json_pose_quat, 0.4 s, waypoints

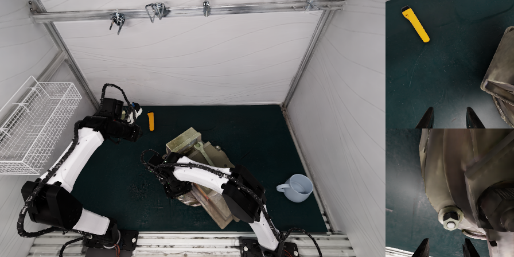R 174 50 69, -1 -1 -100, 44 -90 1, 37. L 373 245 219, 53 -19 -83, -34 -94 0, 36. Camera -118 -63 870, 63 8 -78, 8 -100 -4
{"right": {"position": [0.174, 0.050, 0.069], "rotation": [0.004, 0.974, 0.227, -0.005], "gripper": 0.037}, "left": {"position": [0.373, 0.245, 0.219], "rotation": [0.051, 0.942, -0.164, 0.288], "gripper": 0.036}}

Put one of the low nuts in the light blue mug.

{"right": {"position": [0.181, 0.047, 0.040], "rotation": [0.003, 0.968, 0.251, -0.005], "gripper": 0.036}, "left": {"position": [0.373, 0.244, 0.219]}}
